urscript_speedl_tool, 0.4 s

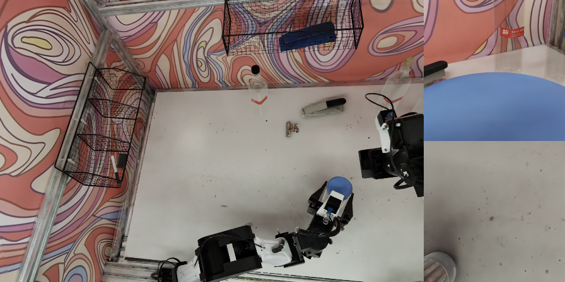R 261 771 302, -3 88 47, 100 0 6, 85. L 173 909 267, 52 2 85, 85 2 -52, 72. Camera 1064, -19 88 45, 98 21 0

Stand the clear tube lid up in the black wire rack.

speedl(in_tool([-0.002, 0.001, 0.001, 0.00, -0.01, 0.01]), a=5) # right
rq_move(19) # right
speedl(in_tool([0.003, 0.000, 0.000, 0.00, 0.01, -0.01]), a=5) # left
rq_move(59) # left
